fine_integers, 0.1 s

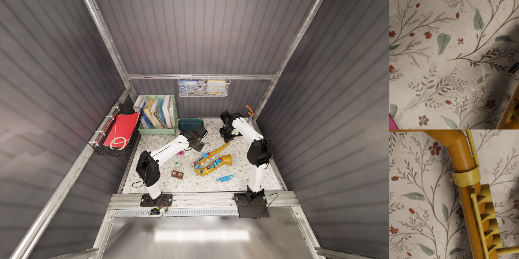R 385 -177 148, 4 5 -100, -95 -31 -6, 50. L 312 31 176, 38 -16 -91, -58 -81 -9, 30. Camera -125 54 897, 63 0 -77, -1 -100 -1
38481,-17711,14803,-24932,17984,-49,5010,31198,3132,17569,28813,-9516,6502,3013

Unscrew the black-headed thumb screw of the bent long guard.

38382,-17781,14779,-24908,18051,-33,5038,27398,871,17147,28722,-11271,4197,2971
